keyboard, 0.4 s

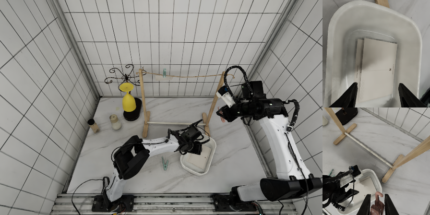R 288 566 451, -36 77 52, 82 0 57, 19. L 203 821 377, 53 83 19, 81 -44 -39, 60. Camera 896, 0 76 64, 100 0 0

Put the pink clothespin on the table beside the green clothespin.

R> x6 L> a66 r84 w8 i13 e3
